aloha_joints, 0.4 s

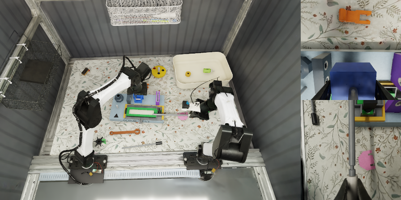R joints -11 74 55 -73 -30 -97, 202 -254 126, 4 50 -86, 100 -8 1, 16. L joints -40 119 106 -63 -9 -35, 366 29 114, 28 -2 -96, -8 -100 0, 60. Camera -182 -48 959, 50 1 -86, -3 -100 -3
[-0.701, 2.080, 1.848, -1.104, -0.163, -0.605, 0.64, -0.186, 1.297, 0.954, -1.272, -0.521, -1.688, 0.17]

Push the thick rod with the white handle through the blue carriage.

[-0.701, 2.080, 1.848, -1.104, -0.163, -0.605, 0.21, -0.343, 1.751, 1.365, -1.254, -0.513, -1.879, 0.00]
